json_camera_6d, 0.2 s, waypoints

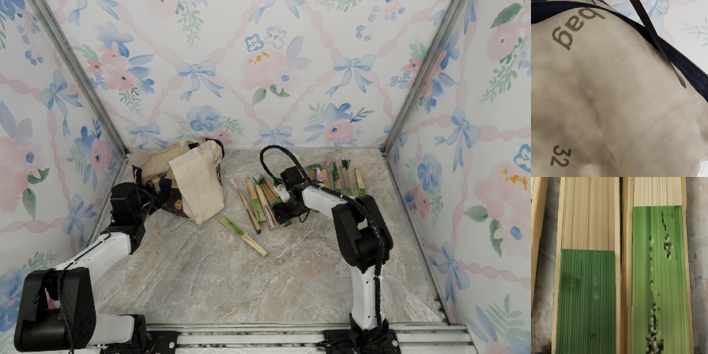R 81 133 1017, -17 37 91, 87 -37 32, 80. L -374 24 894, -11 -52 85, -47 -72 -51, 7. Camera 889, 0 -63 -78
{"right": {"position": [0.081, 0.133, 1.017], "rotation": [-0.459, -0.849, 0.262, 0.872, -0.373, 0.317], "gripper": 0.080}, "left": {"position": [-0.374, 0.024, 0.894], "rotation": [-0.874, 0.455, 0.170, -0.474, -0.721, -0.506], "gripper": 0.007}}

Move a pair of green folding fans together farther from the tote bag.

{"right": {"position": [0.082, 0.133, 1.017], "rotation": [-0.460, -0.847, 0.266, 0.873, -0.376, 0.311], "gripper": 0.040}, "left": {"position": [-0.374, 0.024, 0.894], "rotation": [-0.874, 0.455, 0.172, -0.474, -0.720, -0.507], "gripper": 0.000}}
